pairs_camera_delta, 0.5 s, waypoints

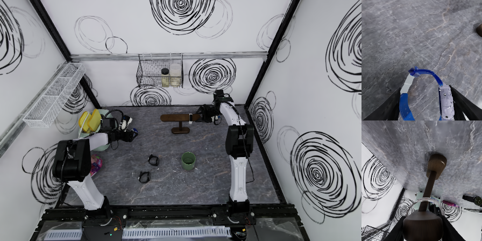R 101 -19 979, -71 28 65, 2 93 -37, 47. L -309 81 997, 42 -2 91, 88 24 -41, 64. Camera 882, 0 -65 -76

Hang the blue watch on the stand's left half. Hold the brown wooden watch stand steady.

R: position x=+0 y=+0 z=+0 rotation rx=+0.0 ry=-0.1 rz=+0.0 grip=-7 | L: position x=+64 y=-65 z=-36 rotation rx=+3.2 ry=+25.5 rz=-36.4 grip=-2
